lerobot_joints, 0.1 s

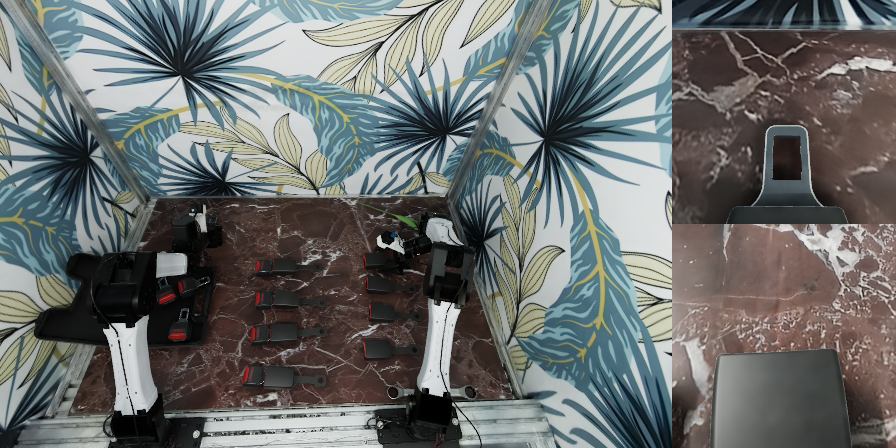R joints -13 148 119 -78 -53 -112, 456 -271 20, 1 82 -58, 100 -1 0, 80. L joints 0 131 75 28 0 0, 590 303 23, 86 -1 -50, 0 -100 0, 72. Camera -74 -72 894, 61 -6 -79, -4 -100 4
{"right_j1.pos": -13.4, "right_j2.pos": 147.7, "right_j3.pos": 118.8, "right_j4.pos": -77.7, "right_j5.pos": -53.2, "right_j6.pos": -112.2, "right_grip.pos": 87, "left_j1.pos": 0.1, "left_j2.pos": 131.0, "left_j3.pos": 74.6, "left_j4.pos": 27.6, "left_j5.pos": -0.1, "left_j6.pos": -0.2, "left_grip.pos": 77}

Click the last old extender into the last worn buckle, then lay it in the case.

{"right_j1.pos": -13.5, "right_j2.pos": 147.7, "right_j3.pos": 119.2, "right_j4.pos": -78.2, "right_j5.pos": -53.2, "right_j6.pos": -112.2, "right_grip.pos": 83, "left_j1.pos": 0.1, "left_j2.pos": 131.0, "left_j3.pos": 74.6, "left_j4.pos": 27.6, "left_j5.pos": -0.1, "left_j6.pos": -0.2, "left_grip.pos": 74}
